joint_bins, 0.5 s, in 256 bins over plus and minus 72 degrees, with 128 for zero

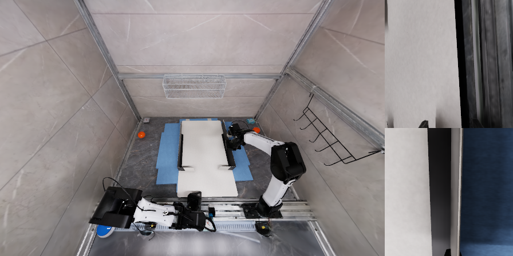R joints 15 109 74 -42 -3 16, 381 -198 45, 19 11 -97, -2 -99 -12, 3. L joints -97 78 19 0 -41 19, 75 43 31, 61 -46 -64, -70 6 -71, 33. Camera -42 90 799, 64 -2 -77, -3 -100 0

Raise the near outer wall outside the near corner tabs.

128 128 128 128 128 128 0 134 112 136 108 130 133 73
